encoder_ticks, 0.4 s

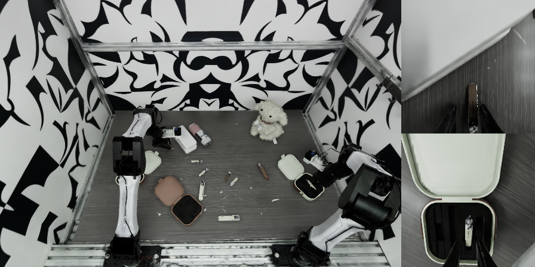R joints -35 98 64 -53 -14 -67, 280 -444 54, 18 17 -97, 56 -83 -4, 18. L joints -1 145 127 -67 25 86, 495 219 21, 2 -43 -90, -100 -2 -1, 24. Camera -122 67 885, 63 -1 -78, -1 -100 1
1655,3168,2772,1449,1885,1286,18,2041,3701,3488,1282,2335,3027,24

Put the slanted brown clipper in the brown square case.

1655,3168,2772,1449,1885,1286,17,2040,3698,3469,1288,2335,3027,25
